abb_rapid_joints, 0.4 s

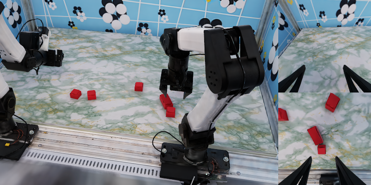R joints 25 68 44 -56 5 24, 198 -227 86, 19 -1 -98, 1 -100 1, 57. L joints -1 90 20 45 -4 1, 380 305 78, 90 4 -42, 2 -100 -4, 92. Camera -537 -229 687, 76 13 -63, 17 -98 0
T_ROB_R: MoveAbsJ [25.2,68.3,44.0,-56.1,4.9,24.0], vmax, fine, tool0;
T_ROB_R: g_MoveTo 57.5;
T_ROB_L: MoveAbsJ [-1.2,90.1,20.0,45.4,-3.7,0.8], vmax, fine, tool0;
T_ROB_L: g_MoveTo 92.4;

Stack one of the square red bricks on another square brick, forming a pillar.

T_ROB_R: MoveAbsJ [26.3,72.0,47.0,-62.1,1.6,24.9], vmax, fine, tool0;
T_ROB_R: g_MoveTo 57.2;
